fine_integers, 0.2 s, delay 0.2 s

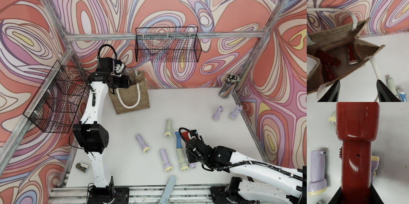R 187 -116 105, 48 20 -85, 19 -97 -12, 36. L 532 236 288, 62 -33 -71, -23 -94 24, 60. Camera -94 65 882, 63 1 -78, -1 -100 -2
18726,-11624,10536,-28598,-2285,-7728,3596,53182,23579,28814,26391,-1881,10001,5980

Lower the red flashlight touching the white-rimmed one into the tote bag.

23888,-6294,14499,-26053,-4159,-9074,0,49863,21501,30361,24858,-2096,9370,6578
